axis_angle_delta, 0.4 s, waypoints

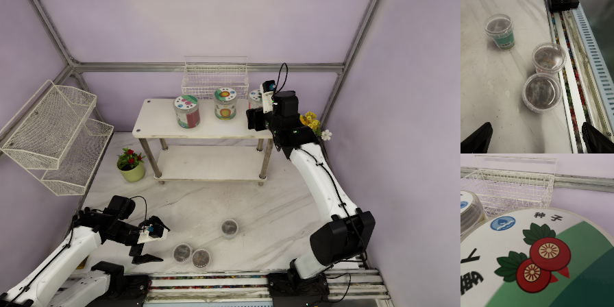R 465 -180 388, 90 24 -37, 26 -96 1, 83. L 108 151 117, -6 -75 -66, -100 8 -1, 91. Camera -133 -60 885, 64 -2 -77, -2 -100 1

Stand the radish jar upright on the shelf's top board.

right position: 2.8 -0.2 1.1; rotation: 0.27 -0.78 -0.57 6.6; gripper: 7.8
left position: -0.6 0.1 -0.3; rotation: -0.72 0.67 -0.16 1.3; gripper: 9.3
